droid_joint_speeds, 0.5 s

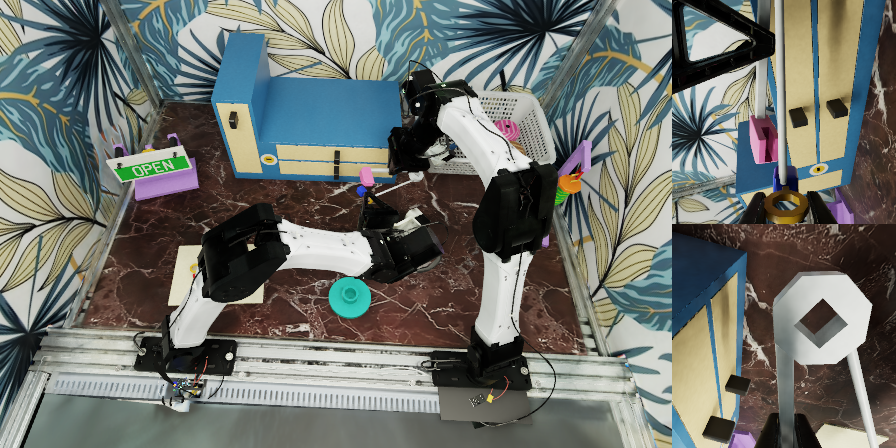R joints 19 118 113 -73 -15 95, 405 -115 150, 9 31 -95, -96 -24 -17, 7. L joints -71 121 84 -18 -81 44, 310 -57 154, 96 25 -14, -18 12 -98, 22. Camera -173 6 848, 52 0 -86, 4 -100 2

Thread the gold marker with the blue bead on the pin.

[0.02, 0.00, 0.00, 0.00, 0.00, 0.01, 1.00, 0.00, 0.00, 0.00, -0.01, -0.01, -0.01, 1.00]
